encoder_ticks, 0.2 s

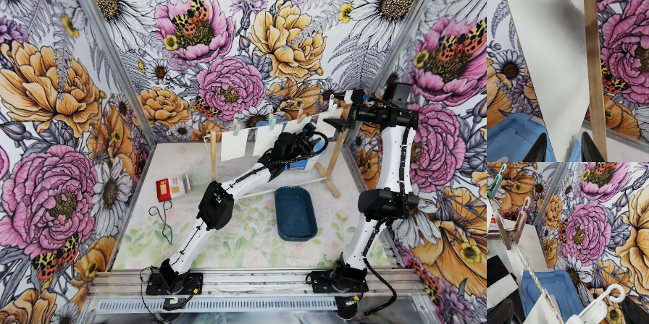R joints -15 116 144 -61 -73 -63, 449 -258 459, 49 86 -15, 78 -35 52, 91. L joints -48 140 129 14 8 7, 457 -242 313, 56 -83 4, -82 -56 -13, 31. Camera -156 55 882, 65 -1 -76, -1 -100 0
1873,3372,3689,1359,1214,1336,91,1505,3640,3517,2202,2141,2123,31

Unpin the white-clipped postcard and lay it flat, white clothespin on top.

1873,3369,3684,1365,1213,1337,91,1505,3640,3517,2202,2141,2123,30
